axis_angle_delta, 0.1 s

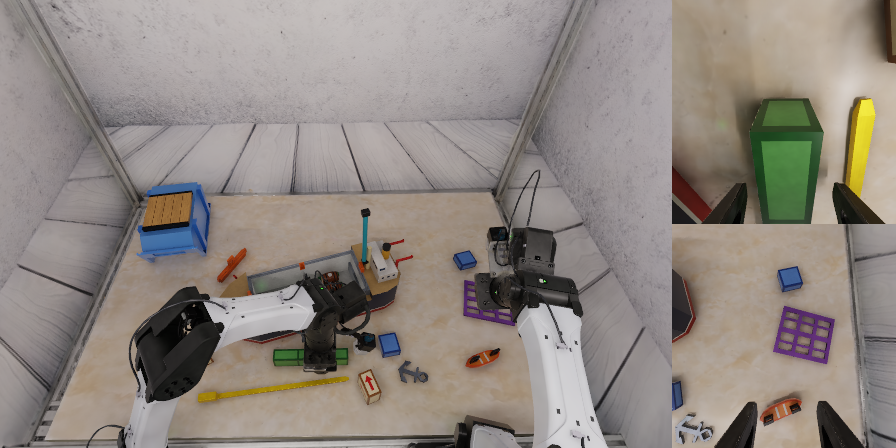R 267 -369 203, 54 -13 -83, -4 -99 13, 45. L 208 -19 27, 0 0 -100, -100 1 0, 58. Camera -136 -49 865, 66 -1 -75, -2 -100 -1

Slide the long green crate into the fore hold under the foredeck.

right position: 0.0 0.0 0.0; rotation: 0.50 -0.30 -0.81 0.1; gripper: 4.6
left position: 0.0 0.0 0.0; rotation: 0.45 -0.89 -0.03 0.1; gripper: 1.8
